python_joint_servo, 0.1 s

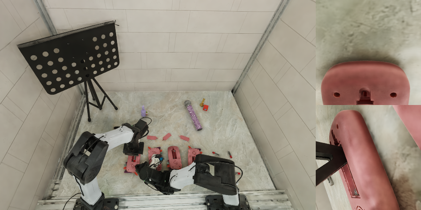R joints 75 115 48 30 23 108, 179 127 32, 56 61 -56, -39 -41 -83, 0. L joints -32 102 60 -48 -1 -28, 248 145 32, -1 0 -100, -8 -100 0, 0. Camera -106 53 902, 63 -4 -78, -3 -100 3
right.servo_j([1.312, 2.011, 0.834, 0.517, 0.402, 1.889])
right.gripper.move(0.000)
left.servo_j([-0.562, 1.787, 1.048, -0.845, -0.009, -0.497])
left.gripper.move(0.000)

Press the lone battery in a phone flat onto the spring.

right.servo_j([1.313, 2.016, 0.838, 0.491, 0.401, 1.891])
left.servo_j([-0.562, 1.745, 1.106, -0.942, -0.009, -0.498])
